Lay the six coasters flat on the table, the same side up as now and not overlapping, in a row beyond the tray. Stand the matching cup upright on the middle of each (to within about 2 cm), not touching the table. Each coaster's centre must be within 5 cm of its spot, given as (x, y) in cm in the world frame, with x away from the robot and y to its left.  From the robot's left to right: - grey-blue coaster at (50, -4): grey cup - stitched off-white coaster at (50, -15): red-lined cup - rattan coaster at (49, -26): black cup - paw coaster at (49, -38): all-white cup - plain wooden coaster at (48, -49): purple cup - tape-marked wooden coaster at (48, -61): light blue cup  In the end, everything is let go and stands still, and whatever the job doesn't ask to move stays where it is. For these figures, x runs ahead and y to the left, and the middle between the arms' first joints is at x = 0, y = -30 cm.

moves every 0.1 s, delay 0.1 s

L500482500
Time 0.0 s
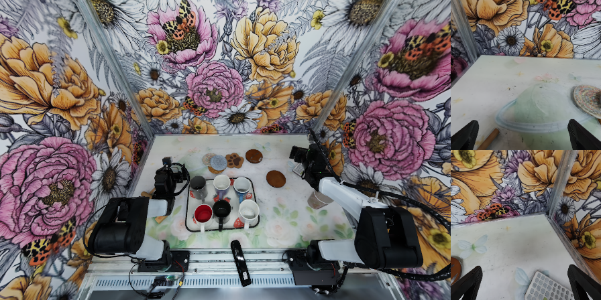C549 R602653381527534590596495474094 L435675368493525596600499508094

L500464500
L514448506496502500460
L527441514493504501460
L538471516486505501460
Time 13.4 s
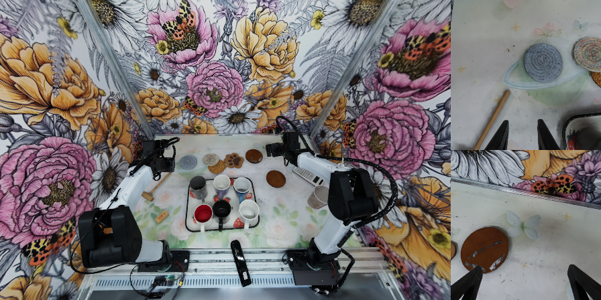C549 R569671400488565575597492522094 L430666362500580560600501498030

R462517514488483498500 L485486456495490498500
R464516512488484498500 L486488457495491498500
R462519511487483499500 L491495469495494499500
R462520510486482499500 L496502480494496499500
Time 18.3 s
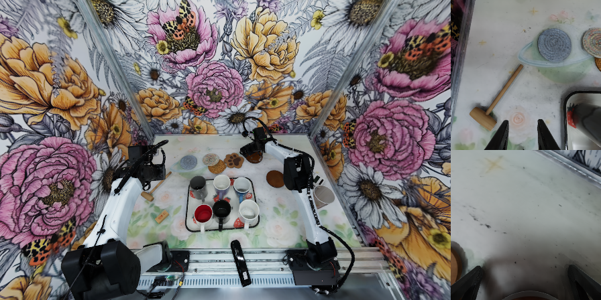C549 R537702420462579549579500561094 L425660349496583556600499508030

R540507479490497492500
R543507479489498491500
R543507478489498491500
R543506478489498490500
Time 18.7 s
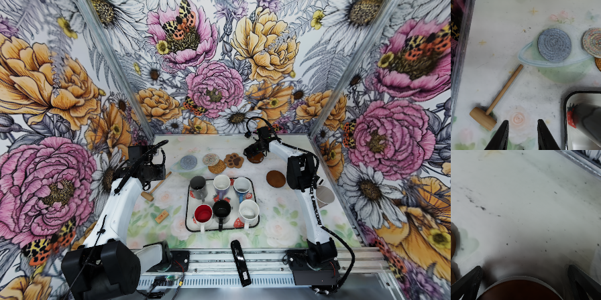C549 R543702418461581544575500566094 L425660349496583556600499508030

R543506477489497490500
R544506477489497490500
R544506476489497490500
R544505476489497490500
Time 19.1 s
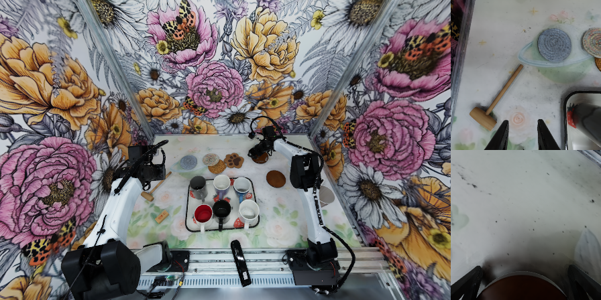C549 R550702415462584539572500570094 L425660349496583556600499508030

R544505476489497489500
R544505476489497489500
R544505476489497489500
R544504476490497489500
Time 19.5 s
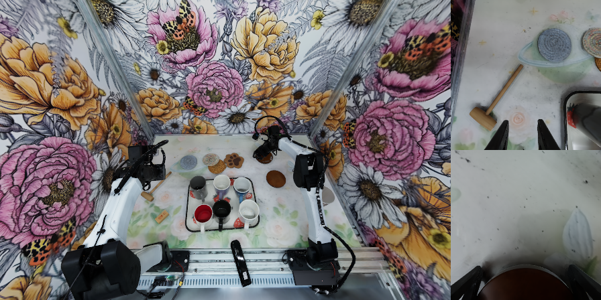C549 R557702413462586535568500573094 L425660349496583556600499508030

R545504476489497489500
R546504476489497488500
R546503476489497488500
R545503476490497489500
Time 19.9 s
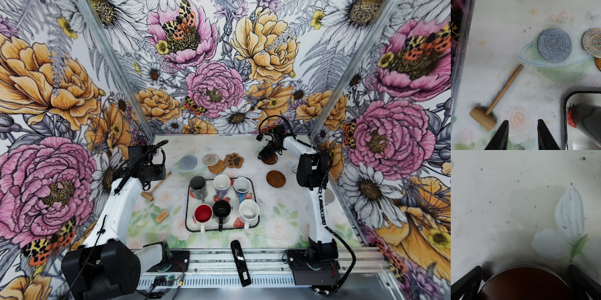C549 R565702410464589529564500577094 L425660349496583556600499508030

R543503476490497489500
R543503476490497489500
R544502477490497489500
R538502479490498490500
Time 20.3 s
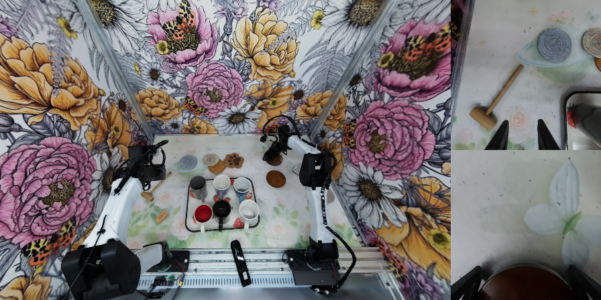C549 R572702408466590525560500580094 L425660349496583556600500508030

R535502480491498490500
R529502482492498492500
R523501485493498493500
R523501486493499494500
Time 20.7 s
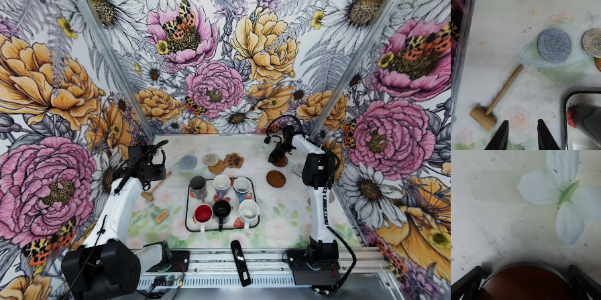C549 R578702405470593521558500582094 L425660349496583556600500508030

R520501488494500495500
R519500489494501496500
R518499489495501496500
R519498489495501496500
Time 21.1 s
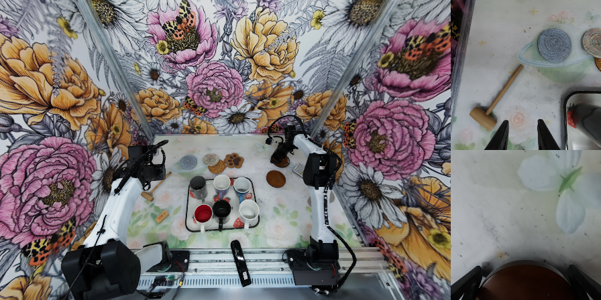C549 R581702404472594519556500583094 L425660349496583556600500508030

R518498489495501497500
R517498490495502497500
R515498490495502497500
R513497491496502497500
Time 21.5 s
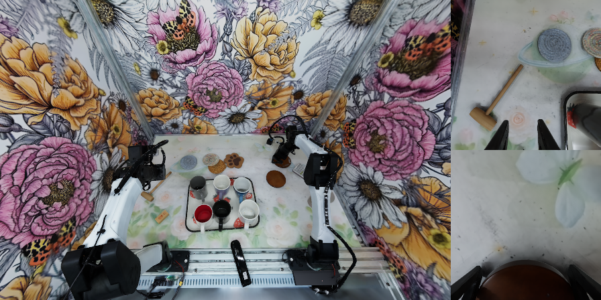C549 R582702403472594519556500583094 L425660349496583556600500508030

R512497491496502497500
R511498491496502497500
R511498492496502497500
R510497493496502498500
R507497495497502498500
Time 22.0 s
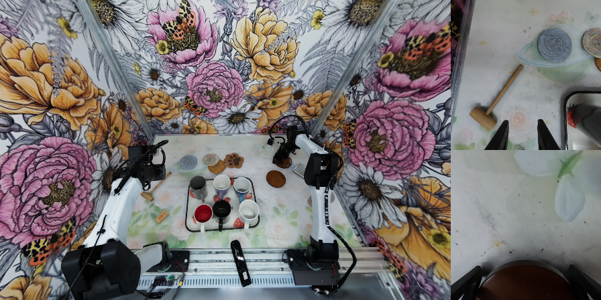C549 R585702402474595516557501582094 L425660349496583556600500508030

R501497499
R495498502
R494498503
R496498503
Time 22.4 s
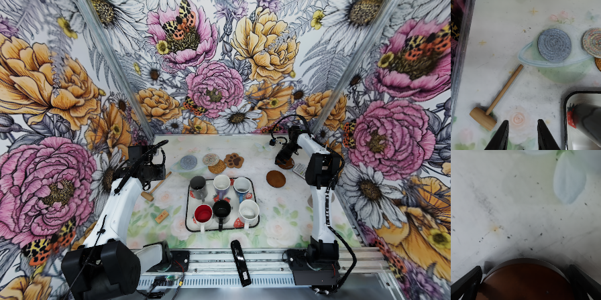C549 R587702401476596515558502582094 L425660349496583556600500508030

R496498503
R496498503
R496498503
R497498502
R497499502
R497499502
R498499502
R499499502
hold
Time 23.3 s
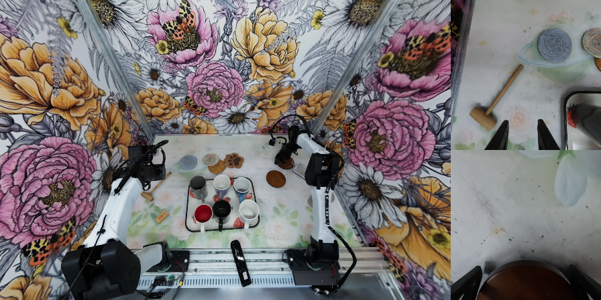C549 R586701401476596515558502582094 L425660349496583556600500508030

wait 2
R495484504504500501500
R490468508507500501500
R475455510510501503500
R462443512513503504500
R453449509513505505500
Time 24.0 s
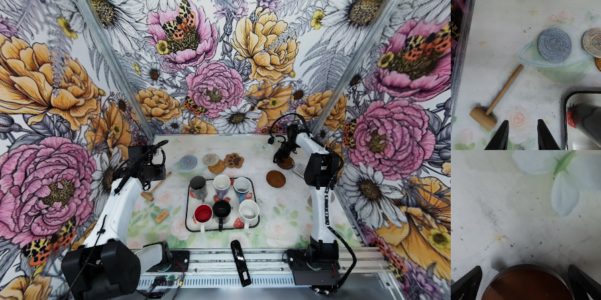C549 R581696403475595520559499581094 L425660349496583556600500508030

R451464506511507506500
R453484501507509507500
R472497501503508505500
R473498503504509505500
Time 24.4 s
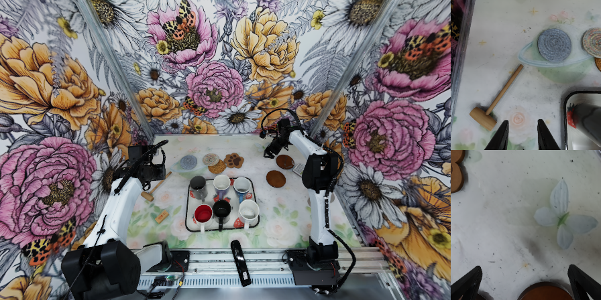C549 R565689403471592528562495578094 L425660349496583556600500508030

R470492504505510505500
R463491503506510506500
R471488504506508504500
R470485505508508504500
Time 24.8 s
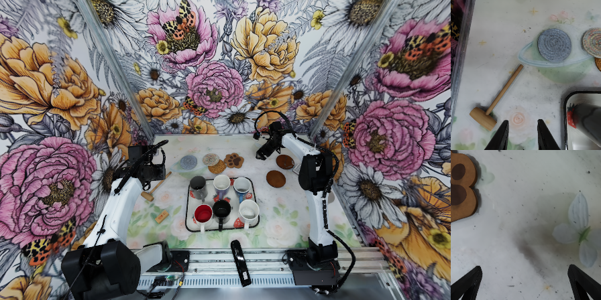C549 R553690402468590530567499574094 L425660349496583556600500508030

R471485507508510504500
R466486506508511504500
R475486506507509503500
R472487505507509503500
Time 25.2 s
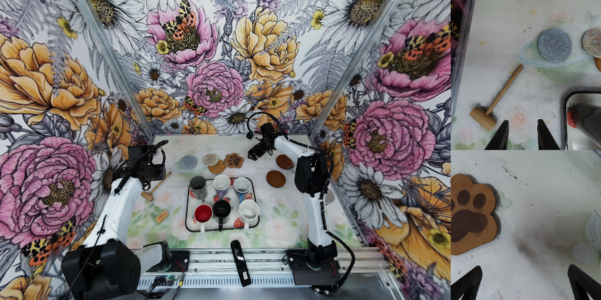C549 R542690403467587535571499570094 L425660349496583556600500508030

R472488506508511504500
R467488507508512504500
R476488506507509503500
R472487508508509504500
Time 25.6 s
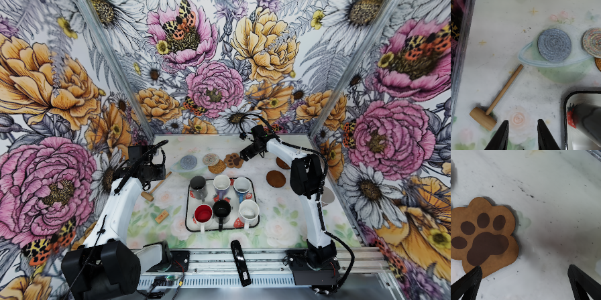C549 R531690402466585539576500565094 L425660349496583556600500508030

R471489510508511504500
R468490511508512505500
R473492510508510504500
R476497512507508504500
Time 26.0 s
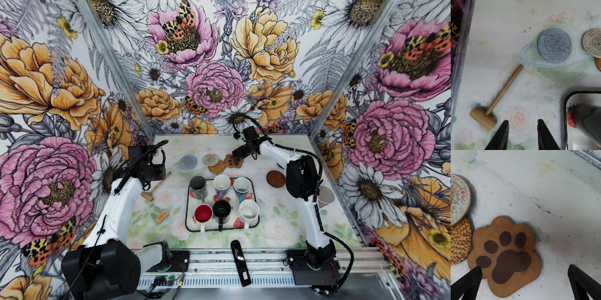C549 R520687401465582544580501561094 L425660349496583556600500508030

R483504513506508503500
R486507514506508502500
R487509512505508501500
R487507512505506501500
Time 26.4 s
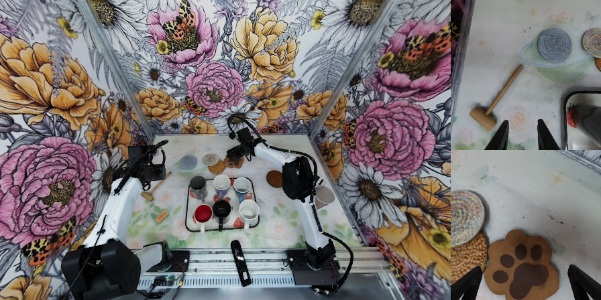C549 R515689401465581547582502557094 L425660349496583556600500508030

R491503512506505501500
R497503513506504501500
R501506512505504500500
R502510511504504499500
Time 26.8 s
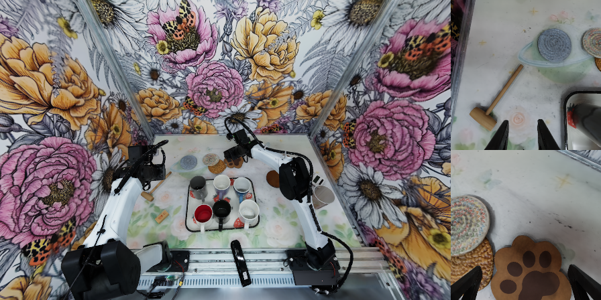C549 R512689402465579549583503555094 L425660349496583556600500508030

R503514509504503499500
R503516508503503499500
R503515507503503499500
R504514506502502498500
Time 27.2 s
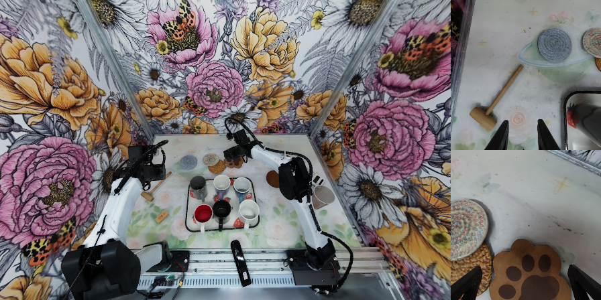C549 R511689403464578551584503555094 L425660349496583556600500508030

R504514505502502498500
R505514505502502498500
R504513505502502498500
R505513505502502498500
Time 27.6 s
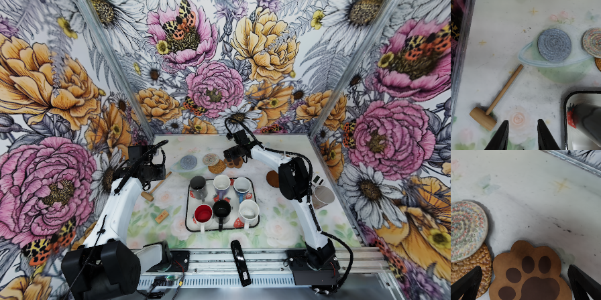C549 R511690403464578551584503554094 L425660349496583556600500508030

R504511504501502498500
R503508503
R502502503
R501499502
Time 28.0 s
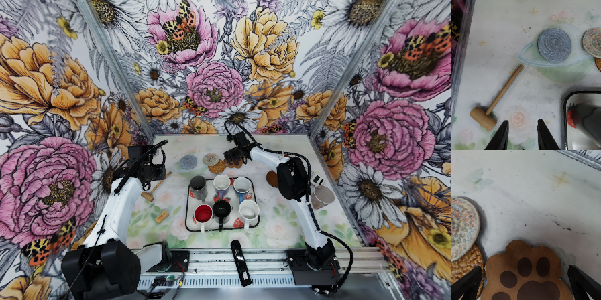C549 R512693404467578552585501553094 L425660349496583556600500508030

R501498501
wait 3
R495500507501500500500
R490501515502500501500
R485502522503500502500
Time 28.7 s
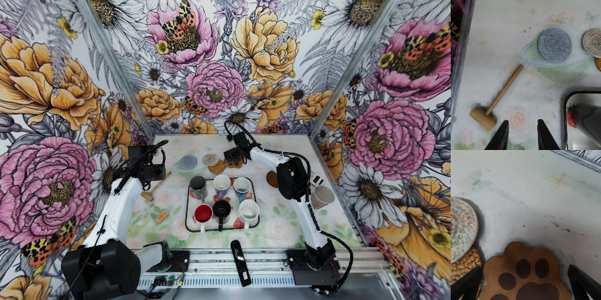C549 R511694406466578553585500553094 L425660349496583556600500508030

R483500524503500502500
R485503520
R487507516500500500500
R492514507497500498500
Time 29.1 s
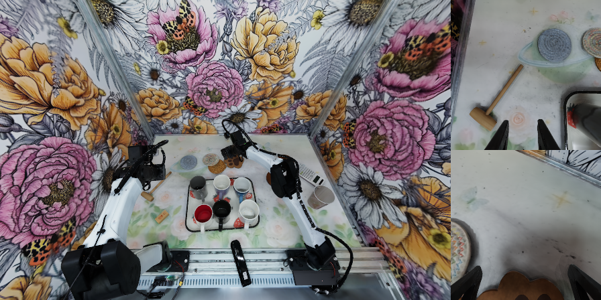C549 R506696414465575557585500553094 L425660349496583556600500508030

R496520500495500497500
R499518495495500497500
R498513495496500498500
R498510497
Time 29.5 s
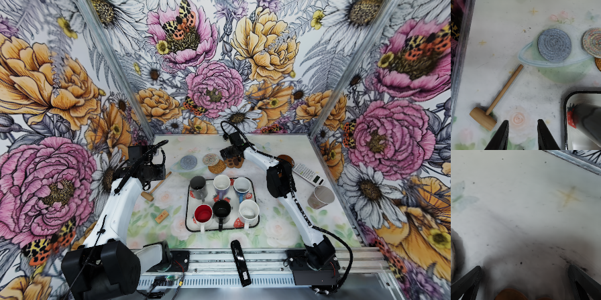C549 R506702415466577555585500552094 L425660349496583556600500508030

R497513496
R500514493
R501514490
R504513486497499498500
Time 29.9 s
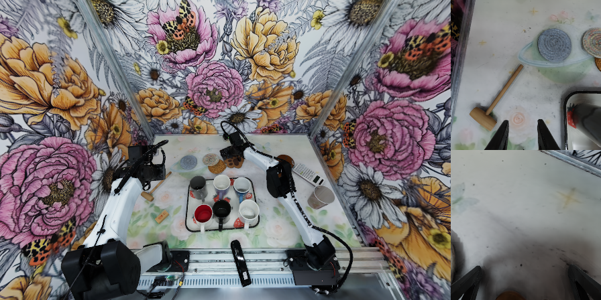C549 R506702416465575556585500552094 L425660349496583556600500508030

R508511480495499497500
R514511477492496494500
R519511474489494492500
R524511474486491490500
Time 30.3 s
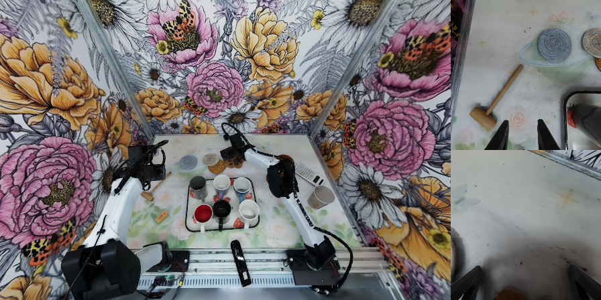C549 R506701414465574557585500553094 L425660349496583556600500508030

R527510471485488488500
R531510471483487487500
R533509469483486486500
R534509469483486486500
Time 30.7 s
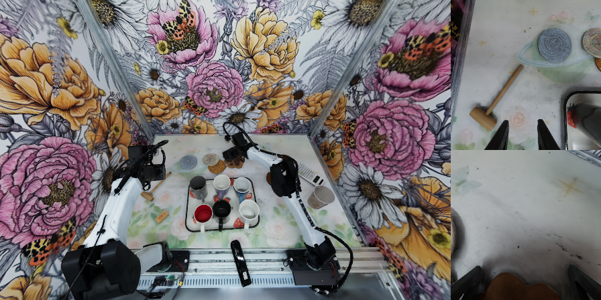C549 R511702411463580548580500560094 L425660349496583556600500508030

R534509469483487486500
R529508472485489487500
R527508473486490488500
R523507475487491490500
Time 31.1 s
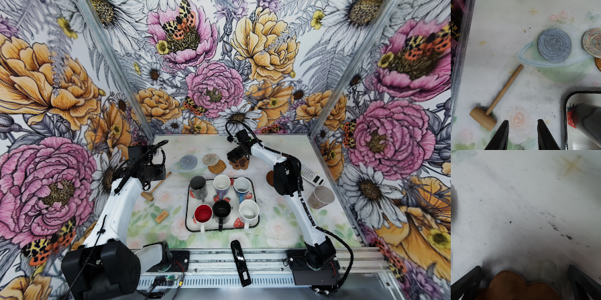C549 R517702408466586538574499567094 L425660349496583556600500508030

R520507477489492491500
R519506479489493492500
R517504482491494494500
R517503482492495494500
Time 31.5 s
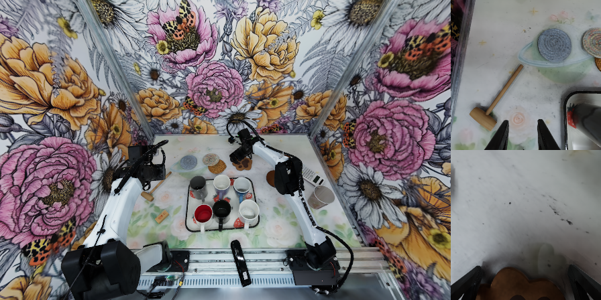C549 R521702405469589532571500571094 L425660349496583556600500508030

R516501484494496495500
R515501484494497496500
R515501484494497496500
R513501486494498496500
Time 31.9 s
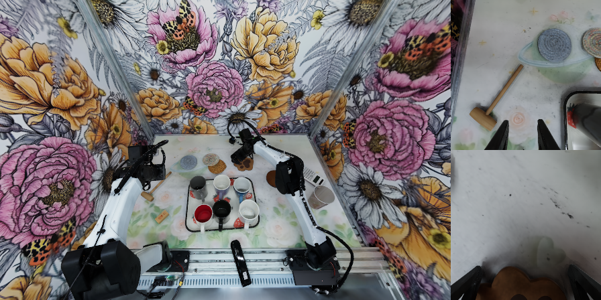C549 R522702404468589531569500572094 L425660349496583556600500508030

R512501486494498496500
R511501486494498495500
R511501486494498495500
R511501487494498496500
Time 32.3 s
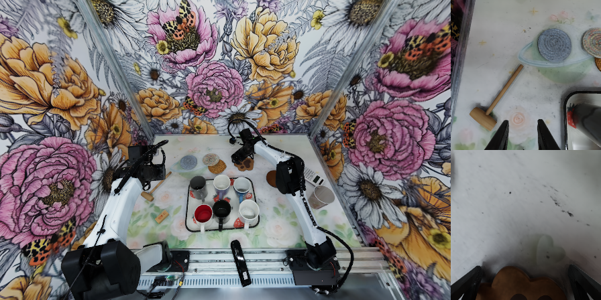C549 R522702404468590530569500573094 L425660349496583556600500508030

R509501489495499496500
R506501491496500497500
R504501493497500498500
R503500493497500499500
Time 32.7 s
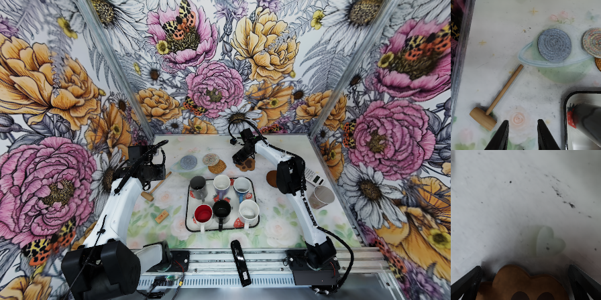C549 R524702402470591528568500573094 L425660349496583556600500508030

R503500495
R501501496
R500500498
hold
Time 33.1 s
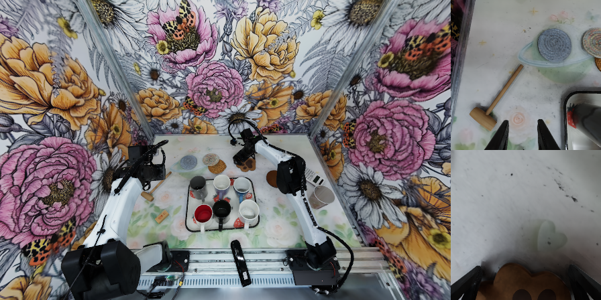C549 R525702401471592526567500574094 L425660349496583556600500508030

hold
R495482505504501503500
R490465509509501505500
R499450502508503504500
R506434497508506504500
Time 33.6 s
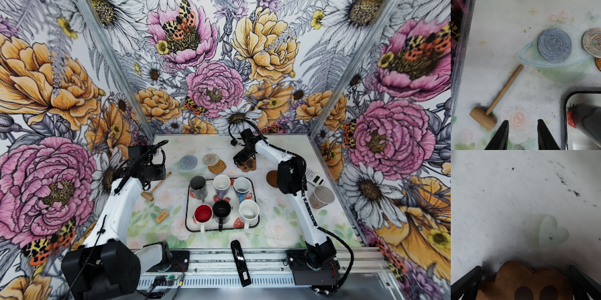C549 R526701399472593525568501573094 L425660349496583556600500508030

R515437491505507502500
R521448487501508500500
R526467482496509497500
R521484485495507497500
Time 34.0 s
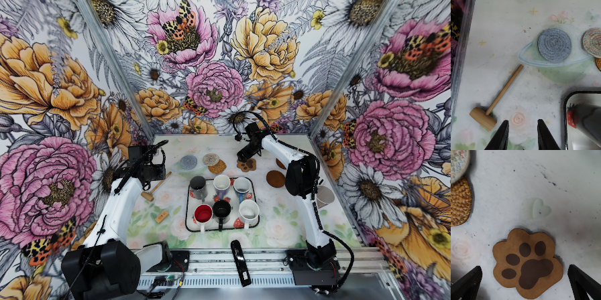C549 R534685393476594525573500568094 L425660349496583556600500508030

R521489482494507496500
R522487480495507497500
R526481478495508496500
R520478486498507498500
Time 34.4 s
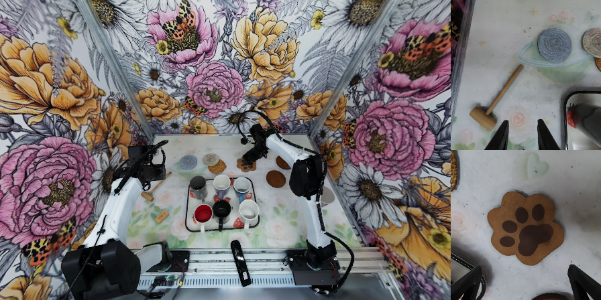C549 R543686383485598513577503563094 L425660349496583556600500508030

R521480487499507498500
R523487483497507497500
R527492477495508496500
R520491486498507498500
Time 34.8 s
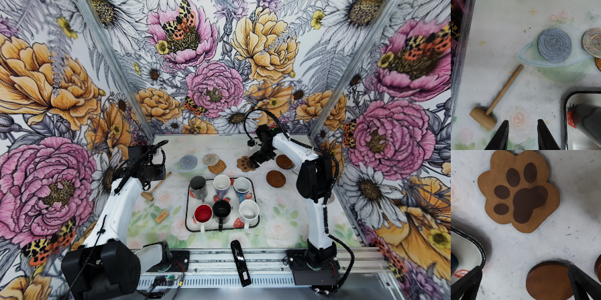C549 R552684375491599506582504557094 L425660349496583556600500508030

R520493486499507498500
R522494485499507498500
R526497480498508497500
R520496487500506497500
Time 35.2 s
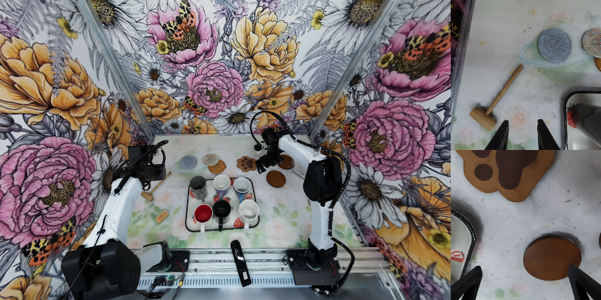C549 R561684367495600498586505551094 L425660349496583556600500508030

R521498488500506497500
R521501487500506497500
R526504482499507497500
R521502489500506497500
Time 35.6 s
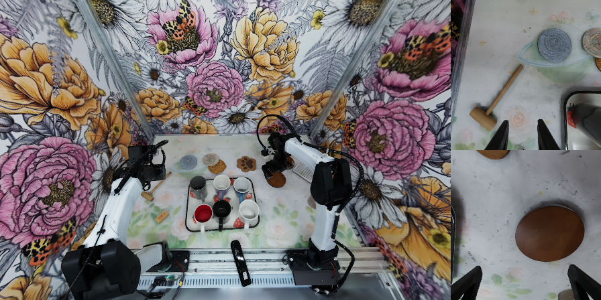C549 R570686358500600491589504545094 L425660349496583556600500508030

R517503494502505498500
R513504498503504498500
R512507496502504498500
R511505501503504499500
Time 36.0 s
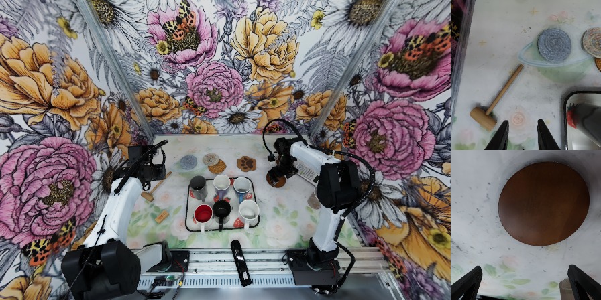C549 R576689352503599486591503541094 L425660349496583556600500508030

R508503504505503499500
R505501506505503499500
R501502509506502500500
R499504512506501500500
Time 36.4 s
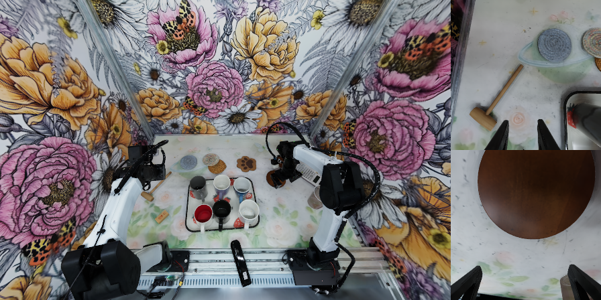C549 R579691349504599484592502538094 L425660349496583556600500508030

R498506513506501501500
R497507513506500501500
R497508514506500501500
R497506513506500501500
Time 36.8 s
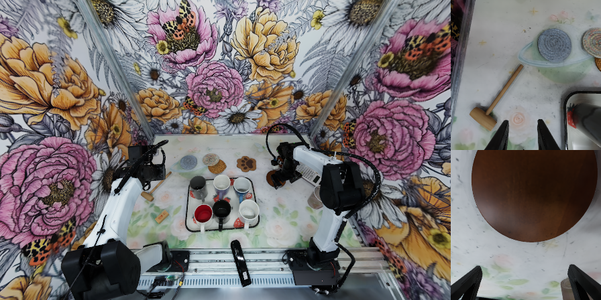C549 R579693349504599485593502538094 L425660349496583556600500508030

R497504513505500501500
R497502513505500501500
R497501513505500501500
R497501512505500501500
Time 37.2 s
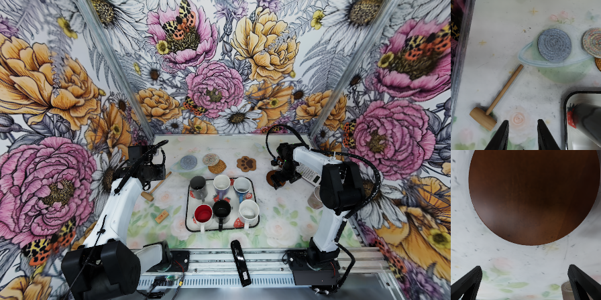C549 R579693349504599485593502538094 L425660349496583556600500508030

R497501512505500501500
R497501510504500501500
R498501507
R498500505
